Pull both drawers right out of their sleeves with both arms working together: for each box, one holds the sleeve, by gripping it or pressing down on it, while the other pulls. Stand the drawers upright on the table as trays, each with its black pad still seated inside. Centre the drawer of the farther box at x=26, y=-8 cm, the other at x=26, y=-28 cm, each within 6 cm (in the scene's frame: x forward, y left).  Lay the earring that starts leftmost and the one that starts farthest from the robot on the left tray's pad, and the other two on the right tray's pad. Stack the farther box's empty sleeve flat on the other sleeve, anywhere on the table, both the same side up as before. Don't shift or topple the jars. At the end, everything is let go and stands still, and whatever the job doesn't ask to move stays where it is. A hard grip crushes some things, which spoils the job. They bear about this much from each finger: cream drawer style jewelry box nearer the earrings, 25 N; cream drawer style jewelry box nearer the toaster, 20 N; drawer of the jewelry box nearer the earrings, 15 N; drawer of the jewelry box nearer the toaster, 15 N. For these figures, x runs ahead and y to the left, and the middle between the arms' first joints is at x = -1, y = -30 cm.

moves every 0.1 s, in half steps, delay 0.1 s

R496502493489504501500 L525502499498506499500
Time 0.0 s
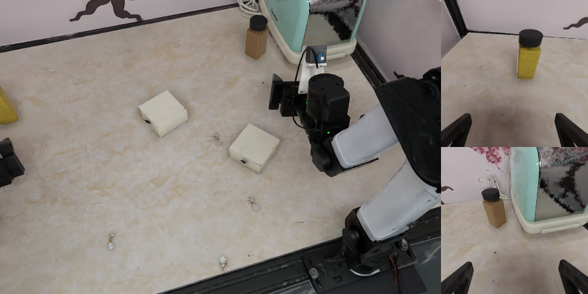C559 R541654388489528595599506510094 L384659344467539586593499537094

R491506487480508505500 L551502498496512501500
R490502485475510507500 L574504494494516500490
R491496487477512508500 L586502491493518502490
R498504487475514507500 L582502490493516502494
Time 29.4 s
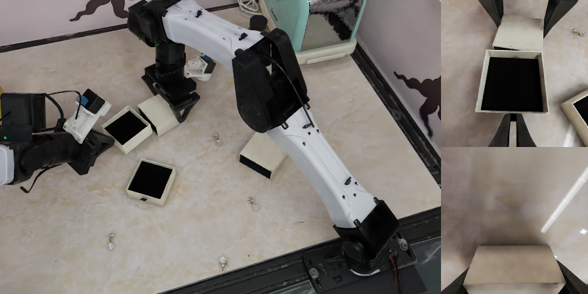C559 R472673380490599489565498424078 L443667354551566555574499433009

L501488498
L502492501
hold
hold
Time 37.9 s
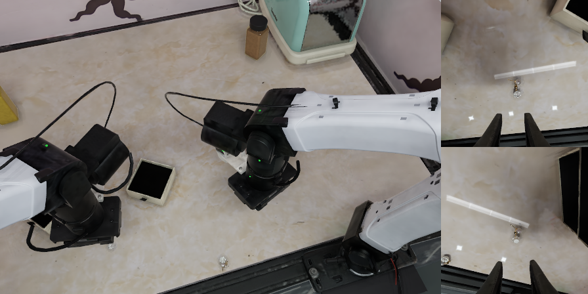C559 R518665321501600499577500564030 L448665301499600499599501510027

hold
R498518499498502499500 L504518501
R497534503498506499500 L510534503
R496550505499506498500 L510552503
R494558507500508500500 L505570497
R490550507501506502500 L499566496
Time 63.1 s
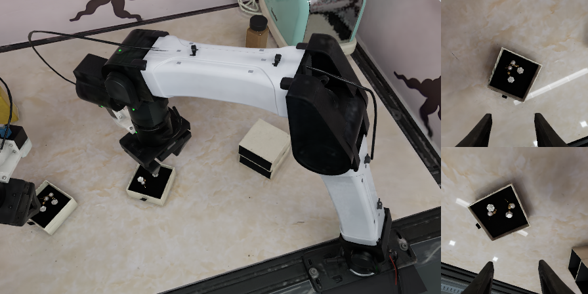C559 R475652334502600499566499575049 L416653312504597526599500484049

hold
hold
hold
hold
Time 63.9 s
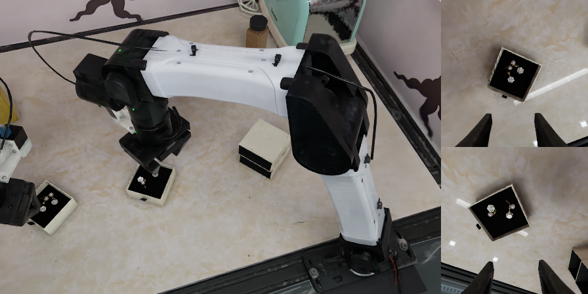C559 R474652334502600499566499575049 L416653312504597526599500484049

done
